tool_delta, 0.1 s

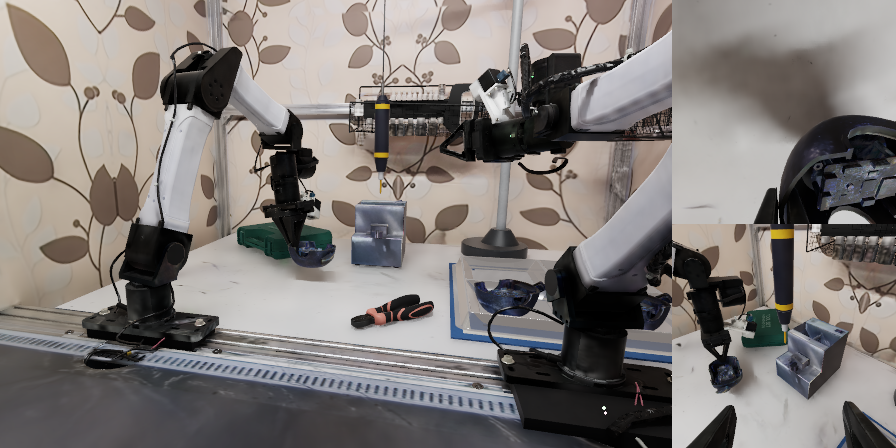R 224 -1 750, -54 14 83, 84 2 54, 67. L -95 207 893, 13 99 -11, 86 -16 -48, 5. Camera 287, 0 18 98, 100 0 0

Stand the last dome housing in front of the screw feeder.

R500500500500500500499 L504523508498507468495
